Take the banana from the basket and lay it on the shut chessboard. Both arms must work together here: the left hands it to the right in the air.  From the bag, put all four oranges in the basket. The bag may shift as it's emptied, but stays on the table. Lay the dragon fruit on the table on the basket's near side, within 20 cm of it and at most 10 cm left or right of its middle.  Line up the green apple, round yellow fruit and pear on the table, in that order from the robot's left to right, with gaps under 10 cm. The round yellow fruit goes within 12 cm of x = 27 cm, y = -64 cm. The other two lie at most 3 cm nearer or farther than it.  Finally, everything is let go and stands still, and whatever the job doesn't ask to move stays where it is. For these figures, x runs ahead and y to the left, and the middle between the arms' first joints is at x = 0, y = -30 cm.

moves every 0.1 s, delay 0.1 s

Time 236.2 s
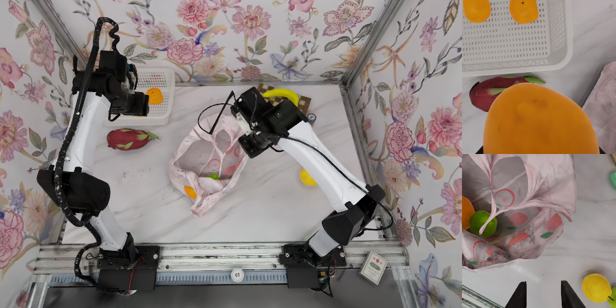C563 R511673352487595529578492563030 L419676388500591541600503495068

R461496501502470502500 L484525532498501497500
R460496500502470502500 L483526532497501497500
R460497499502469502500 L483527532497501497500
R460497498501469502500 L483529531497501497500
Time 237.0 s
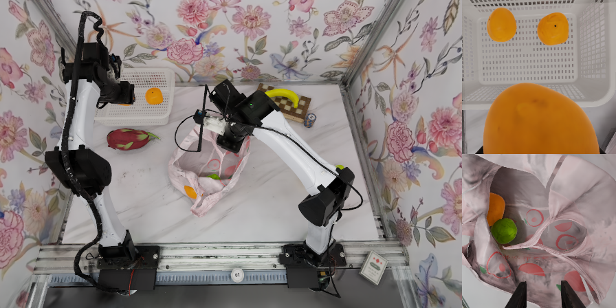C563 R490673356473594522532487594030 L403682404497590543600503500068

R470501491498475500500 L481541532499501497500
R474501490498478500500 L479544532499501497500
R480500489497483501500 L485539527499502497500
R486500488497489501500 L486541526500502497500
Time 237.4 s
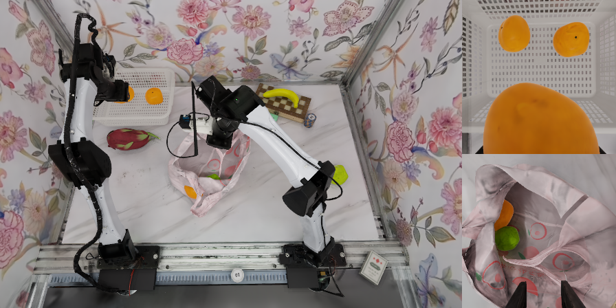C563 R483673357470594518512485598030 L394690412496590544600504502068

R492501488496493501500 L487543526501501496500
R494500490497496502500 L484546530501501496500
R493500491497497502500 L488545525500501496500
R493499492497497502500 L492552521498501496500
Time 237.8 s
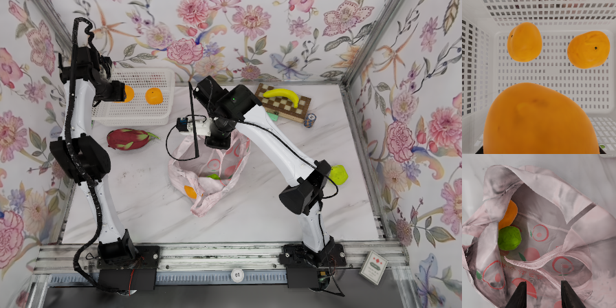C563 R482673356471594516508486599030 L388696417495589546600504503068

R494500493497498502500 L499555516496502496500
R495500495 L502559515495502495500
R497501498 L503563512493502495500
L503561508493502495500
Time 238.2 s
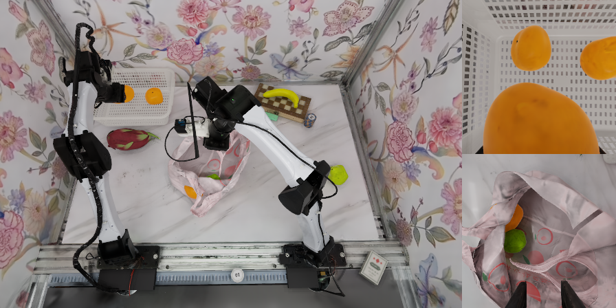C563 R481673354468594513506488599030 L385704422495588546600504504068

L504551506495502495500
L505543505496502496500
L505542503496502496500
L506543502495502495500
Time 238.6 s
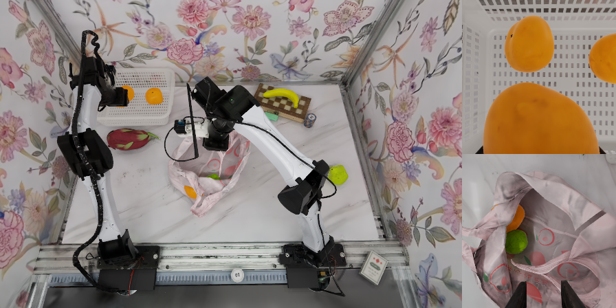C563 R481674354468594512506489599030 L384711424495589546600504503068

L506546500494502495500
L506546500494502495500
L507546499494502495500
L507546499493502495500
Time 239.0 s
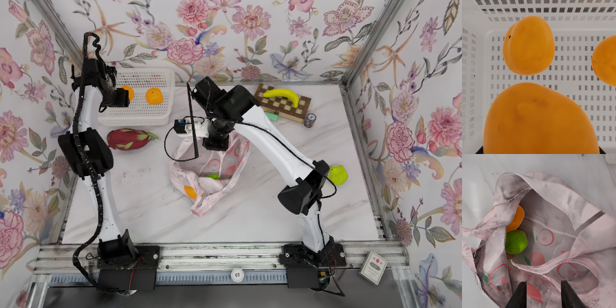C563 R480673354468594512506489599030 L384714425495589545600504503068

L507543498493502495500
L507540498494501495500
L507534498495501496500
L507531498495501496500
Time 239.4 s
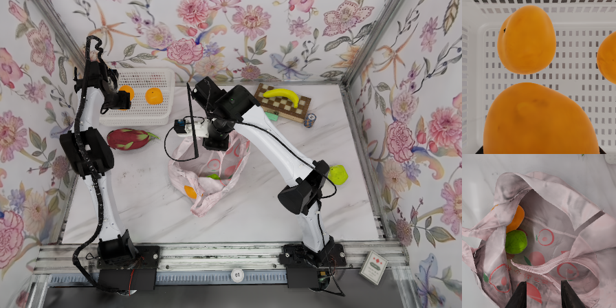C563 R480673354468594512506489599030 L384717425496590544600503503068

L507531497495501496500
L507531497495501495500
L506529497495501496500
L505523497496501496500
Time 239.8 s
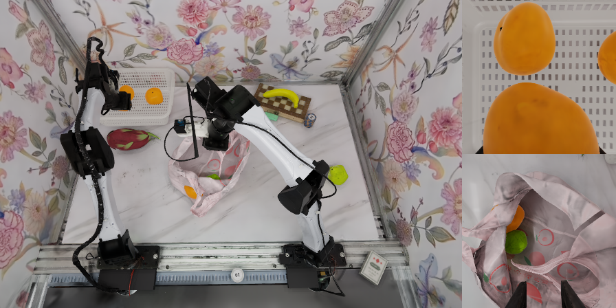C563 R480673354468594512506489599030 L385722424498591542600501502068

L504512498497501498500
L502501500
L500495501
L500494501
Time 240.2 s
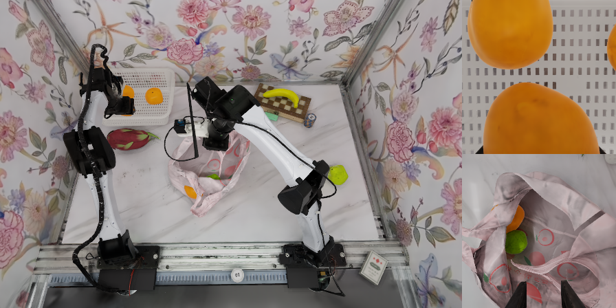C563 R480673354468594512506489599030 L386726423500592539600499501068

L500494501
L500494501
L500494501
L500496500
hold
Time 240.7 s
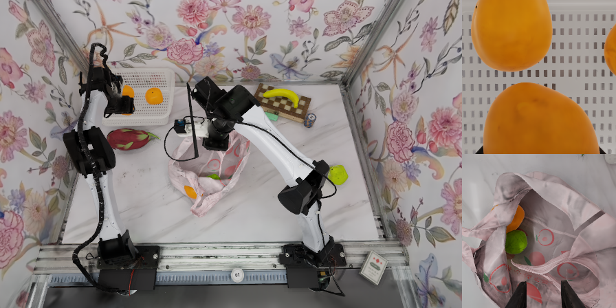C563 R480673354468594512506489599030 L386725424500592540600500501068

hold
L500500499500500500519
L500499500500500500519
L500500500500500500512
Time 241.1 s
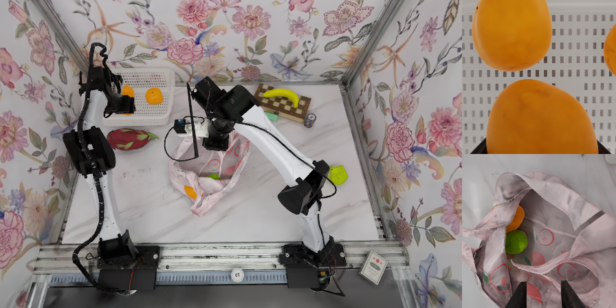C563 R480673354468594512506489599030 L386725424500592540600499501085

hold
hold
hold
hold
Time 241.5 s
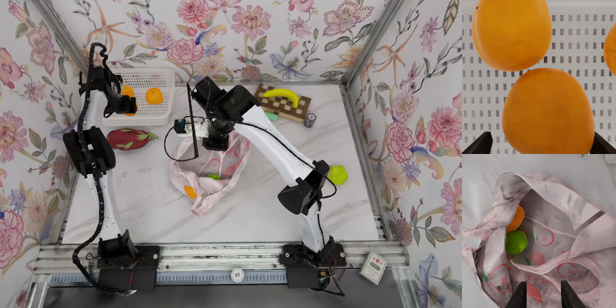C563 R481673354468594513506489599030 L386725424500592540600499501086

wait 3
R501509502499499498500 L500485497501500500500
R502518504497499497500 L500470494
R502522505497499496500 L500464493502500500500
R503528506495498495500 L500449491504500501500
R502531507495497495500 L499439490506500501500
R502528508496498495500 L499440490506500501500
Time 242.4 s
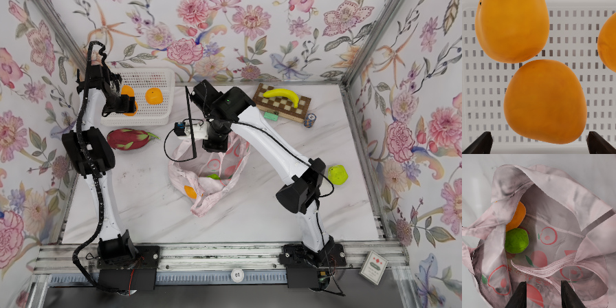C563 R480679354472596509505492600030 L387719421500592538600499501086

R504529508495498495500 L498439488507500501500
R503529508495498495500 L498442485506500501500
R504527507496498496500 L497450483504500501500
R504528506496498496520 L497451481504500501500
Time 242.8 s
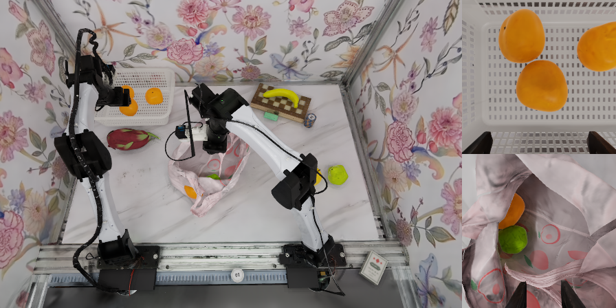C563 R481687357477597504504497600030 L387704419499590544600500502086

R504529505496498497520 L498451480504500501500
R503527505497498497510 L498453482504500501500
R503532504497498498500 L499463486504500501500
R503536504498498499500 L498473492503500501500
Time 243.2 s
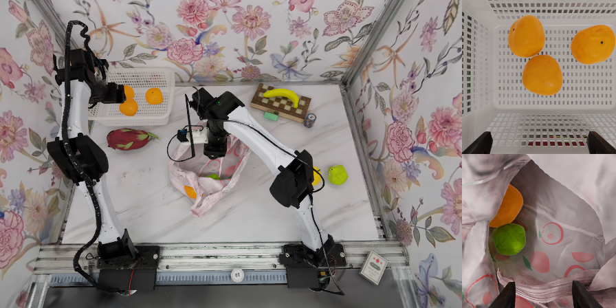C563 R481695357481598501503499600049 L387694414498589545600501502086

R502539501498498499500 L498483494
R500535500499499501500 L498488496
R497526493497499503532 L498490497
R496521485493499504532 L498489497
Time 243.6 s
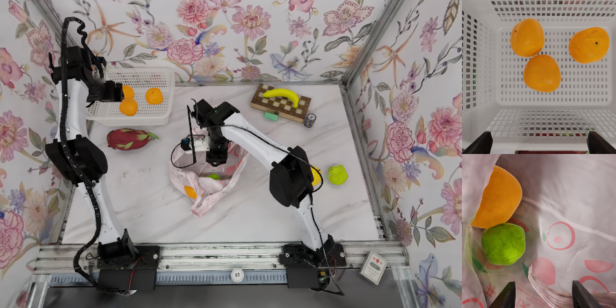C563 R483708356485599497503504600057 L387692414498589545600501502086

R494515477490499505517 L498489498
R493513471487500505500 L498489498
R493515469487500504500 L499490499
R493516470488500503500 L500493500
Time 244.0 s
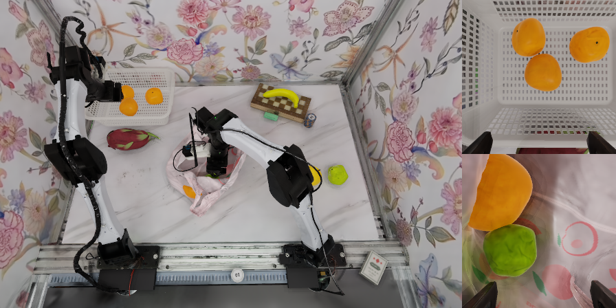C563 R482714352483598490503511599081 L386691413498589546600501502086

R494511477491500503500 L500497500
R494512483493500503500
R495512488495500503500
R496515488495500502500
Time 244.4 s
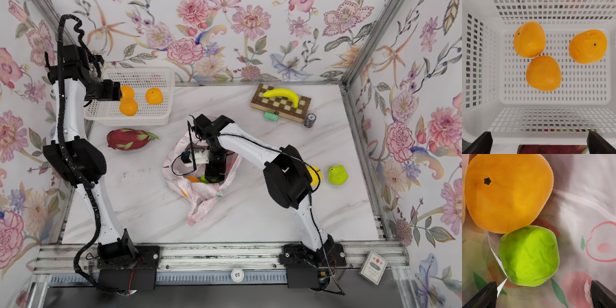C563 R480718348482597484502517599081 L386689413498588547600501502086

R497512489496500501500
R497511489496500501500
R498512489496500501500
R499514489495500501500
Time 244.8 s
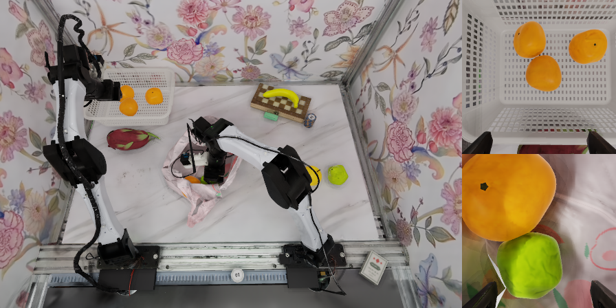C563 R479721347481597484503517599081 L386689413498588547600501502086

R499515489495500501500
R498514489495500501500
R499513489495499500500
R499511490496499500500
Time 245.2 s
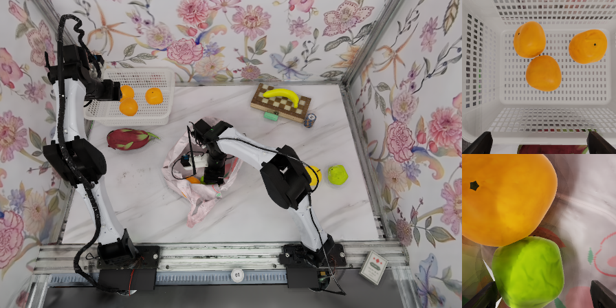C563 R479723346481597484503517598081 L386689413498588547600501502086

R500510490496499500500
R501509490496499500495
R501509490495499500495
R501508490495500500492
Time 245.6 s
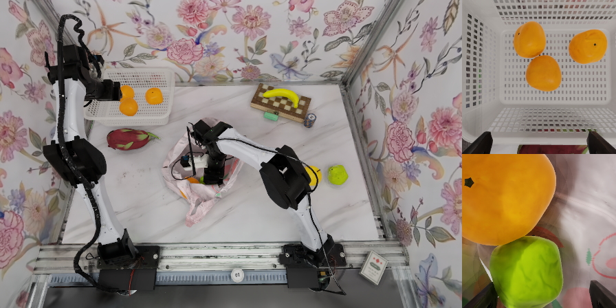C563 R479723346481597483503518598078 L386689413498588547600501502086

R501507492496500500492
R501506494498500499492
R501504497499499499492
R500502499500500500492
